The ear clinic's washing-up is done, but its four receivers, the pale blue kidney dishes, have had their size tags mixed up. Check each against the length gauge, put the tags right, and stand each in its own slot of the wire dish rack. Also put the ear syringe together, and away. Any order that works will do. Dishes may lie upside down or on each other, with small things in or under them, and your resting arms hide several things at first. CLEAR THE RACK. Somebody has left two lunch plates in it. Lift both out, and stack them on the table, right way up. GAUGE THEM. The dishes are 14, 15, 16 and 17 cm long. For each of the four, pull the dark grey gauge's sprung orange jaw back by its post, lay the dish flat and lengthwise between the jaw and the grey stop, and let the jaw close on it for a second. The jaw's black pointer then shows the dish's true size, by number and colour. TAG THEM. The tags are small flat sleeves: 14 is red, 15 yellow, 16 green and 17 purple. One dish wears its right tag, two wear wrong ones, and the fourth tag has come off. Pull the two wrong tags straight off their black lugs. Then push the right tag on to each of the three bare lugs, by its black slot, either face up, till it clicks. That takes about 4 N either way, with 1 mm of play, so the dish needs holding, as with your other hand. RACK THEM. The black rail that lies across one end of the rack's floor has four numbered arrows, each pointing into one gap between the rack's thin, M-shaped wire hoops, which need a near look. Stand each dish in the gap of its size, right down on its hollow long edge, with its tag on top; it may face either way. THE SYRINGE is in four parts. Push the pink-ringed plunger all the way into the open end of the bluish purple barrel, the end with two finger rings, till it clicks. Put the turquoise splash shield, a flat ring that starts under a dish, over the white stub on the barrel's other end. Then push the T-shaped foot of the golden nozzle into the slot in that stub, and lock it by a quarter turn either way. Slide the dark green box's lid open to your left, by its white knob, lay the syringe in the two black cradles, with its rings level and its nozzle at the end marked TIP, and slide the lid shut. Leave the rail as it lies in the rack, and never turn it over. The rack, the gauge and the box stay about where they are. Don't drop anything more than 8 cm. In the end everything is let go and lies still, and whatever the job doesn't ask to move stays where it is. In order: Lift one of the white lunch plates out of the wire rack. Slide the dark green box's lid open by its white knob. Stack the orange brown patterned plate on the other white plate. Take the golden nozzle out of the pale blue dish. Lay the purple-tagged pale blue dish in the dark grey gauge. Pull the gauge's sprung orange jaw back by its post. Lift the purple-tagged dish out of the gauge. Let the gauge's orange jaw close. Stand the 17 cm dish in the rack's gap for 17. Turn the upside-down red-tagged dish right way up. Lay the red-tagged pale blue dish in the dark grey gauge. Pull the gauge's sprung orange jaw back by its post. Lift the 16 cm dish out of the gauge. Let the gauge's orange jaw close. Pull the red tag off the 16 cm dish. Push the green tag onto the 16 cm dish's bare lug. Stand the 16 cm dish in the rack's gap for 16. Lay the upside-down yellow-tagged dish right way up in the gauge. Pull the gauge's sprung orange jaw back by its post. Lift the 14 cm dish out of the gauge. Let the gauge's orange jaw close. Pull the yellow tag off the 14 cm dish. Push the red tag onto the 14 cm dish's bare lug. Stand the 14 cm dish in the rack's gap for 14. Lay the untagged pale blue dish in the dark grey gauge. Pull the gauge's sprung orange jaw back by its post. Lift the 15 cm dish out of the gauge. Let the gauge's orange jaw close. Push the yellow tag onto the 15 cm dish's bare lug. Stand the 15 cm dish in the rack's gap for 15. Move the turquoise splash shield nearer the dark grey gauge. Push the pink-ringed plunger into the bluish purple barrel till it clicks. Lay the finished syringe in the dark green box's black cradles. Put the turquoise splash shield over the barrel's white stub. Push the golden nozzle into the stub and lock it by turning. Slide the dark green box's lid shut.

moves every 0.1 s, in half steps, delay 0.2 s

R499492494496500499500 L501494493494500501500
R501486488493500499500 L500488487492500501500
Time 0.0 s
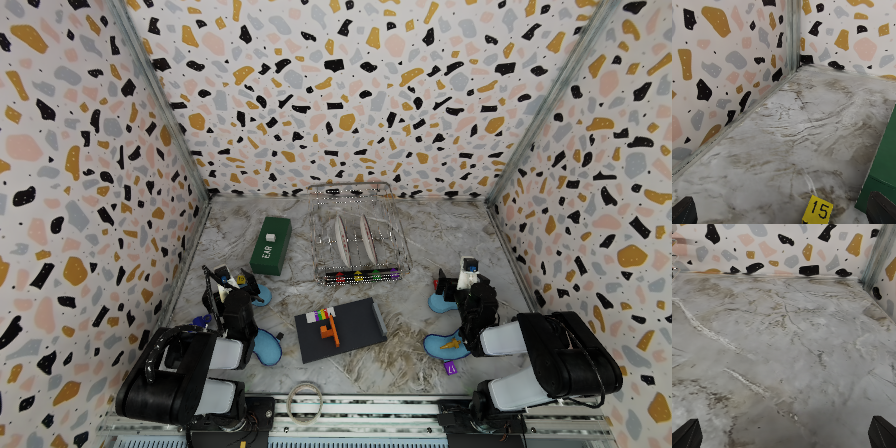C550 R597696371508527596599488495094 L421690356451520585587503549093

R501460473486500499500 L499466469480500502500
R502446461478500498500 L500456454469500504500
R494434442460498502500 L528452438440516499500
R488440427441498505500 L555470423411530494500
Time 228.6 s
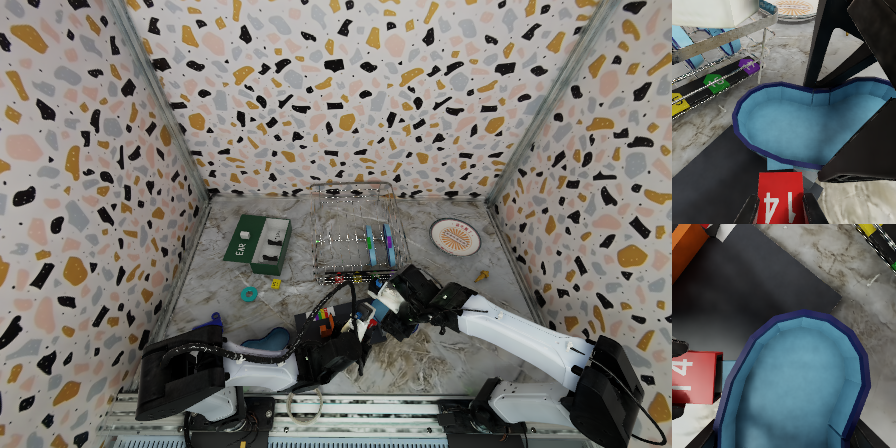C550 R538696333467591523555499583069 L523693323561545565575492434024

R498496506 L499496507498492499490
R499496507 L498496509500492497490
R499496507 L498496509500494497490
R498496506 L498496509500494497490
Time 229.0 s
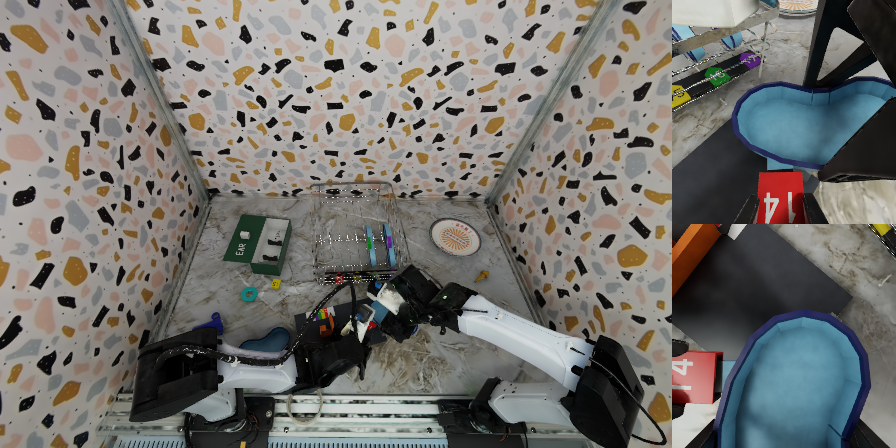C550 R537696332465591521554501584069 L523693322560547565576492436024

R498496506 L499496507
R499496507 L499496507
R499496507 L499496507
R501496506 L501496506
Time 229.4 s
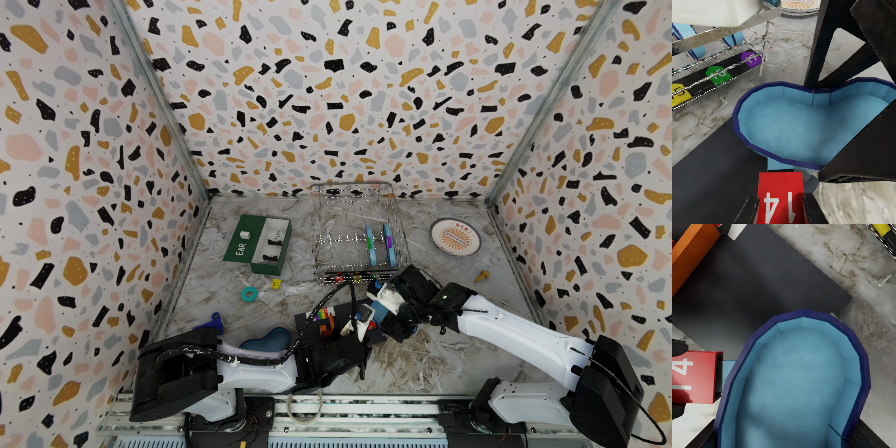C550 R537696332465591521554501584069 L523693322560547565577491437024

R501496506 L501496506
R502498504 L502498504
L503498502
hold
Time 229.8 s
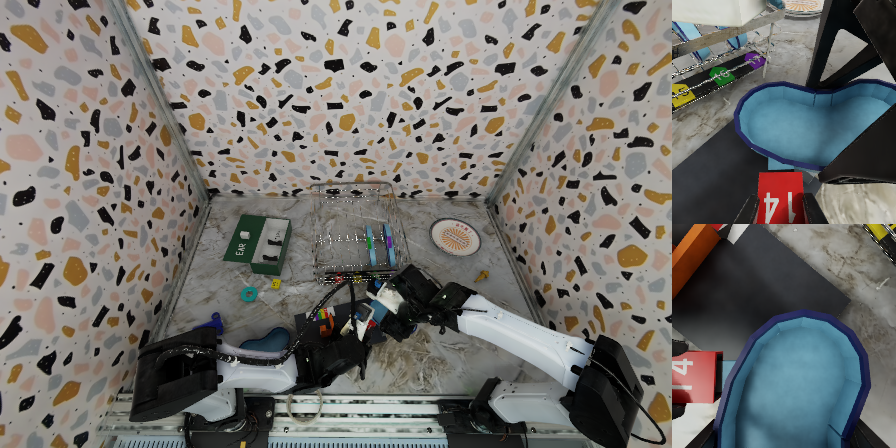C550 R537696332465591522554500584069 L522693323559547566578491438024

hold
hold
hold
L502500501501500498514
L502500501501500498512
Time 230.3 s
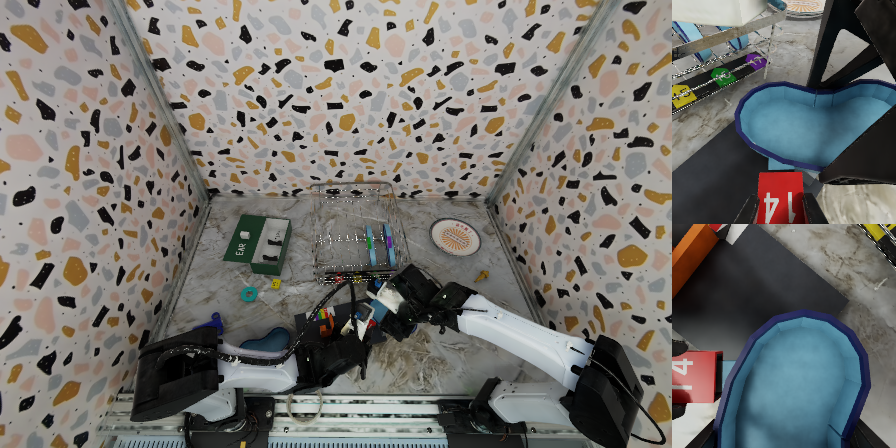C550 R537696333465591522554500584069 L523693323558547567578491438024

L501500498500502500509
R510500513506506495490 L499506492
R512500517508506493490 L499512489496506505500
R512500517508506493490 L499512489496504505500
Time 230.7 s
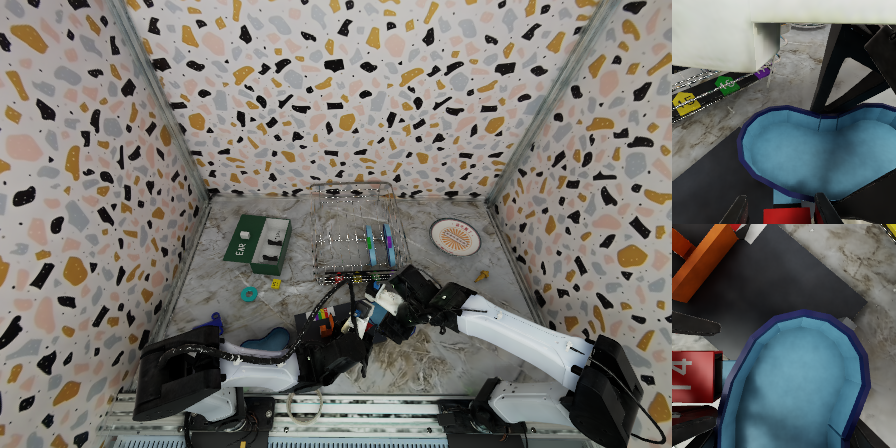C550 R535696330462591518552505585069 L523691325558544569579490439036

R511500516506506495490 L492508484496504505500
R507498511505504496490 L484506478496504505500
R504498508 L469500465497502508500
R499498504 L453496453495500509500
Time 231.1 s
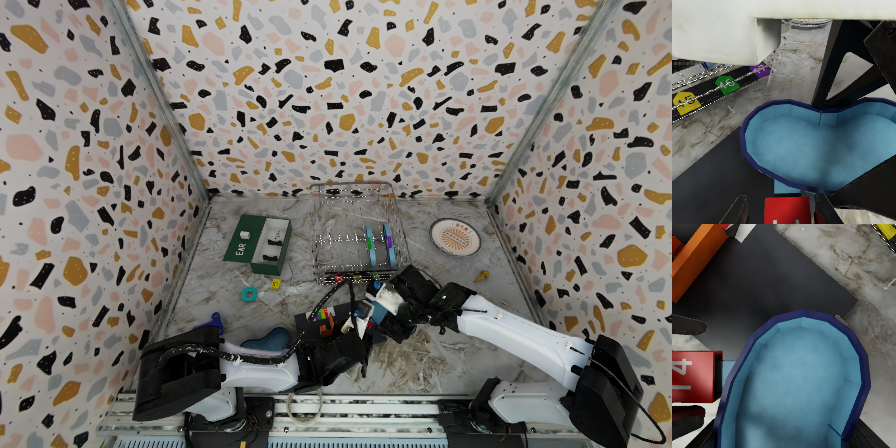C550 R537696331464591521553502585069 L523691325558544568579490439036

L449506455496498512500
L450518466496496515500
R510494503490496510490 L458524475499504527500
R520488503482490519490 L467520474503514538500
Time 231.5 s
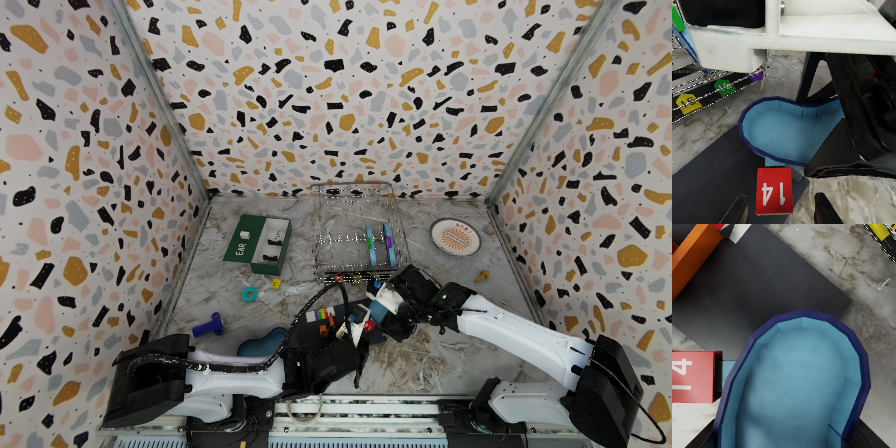C550 R537696332465591522554500584069 L520685319561543567577488438036

R530458503459478549490 L464500462512538565500
R528428494443466577490 L463478446520560589500
R495396486434462608490 L464458442523582601500
R459382471432462627490 L458462440522596608500
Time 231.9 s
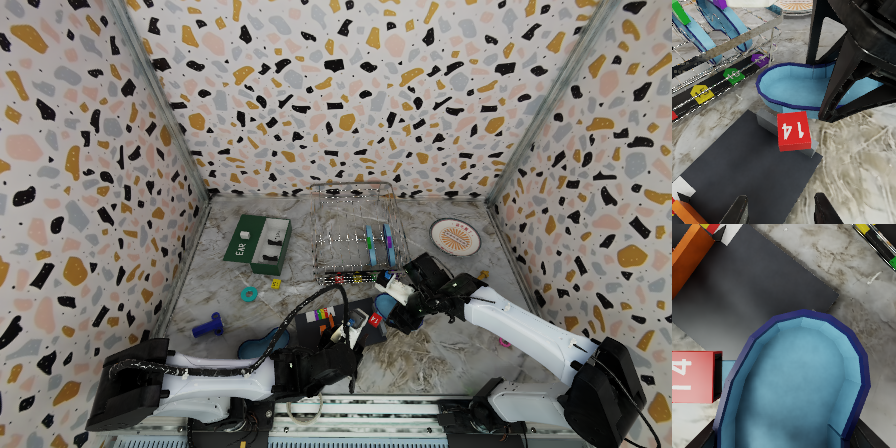C550 R542693336455588513554515583069 L516684316558550564574503432036

R413388455436468625490 L460474454523604604500
R389388454442476620490 L463480466522610596500
R404424464460490581490 L468472475524616580500
R428466475474498546490 L478464476522622566500
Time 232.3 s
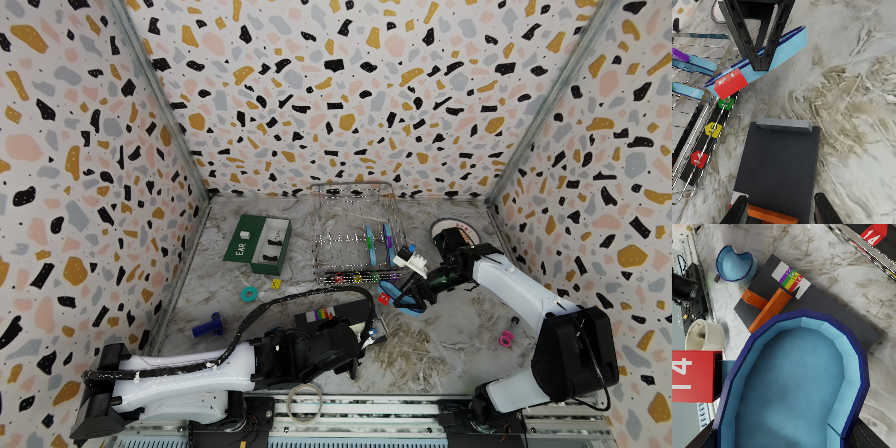C550 R537682339418556486527559576069 L514669312558565549533536413036

R462490481480500522490 L483460479524628551495
R481488485488500516490 L485456486524630541495
R493480487491498515490 L491460505526630525500
R498484480492496514490 L496464522526628512500
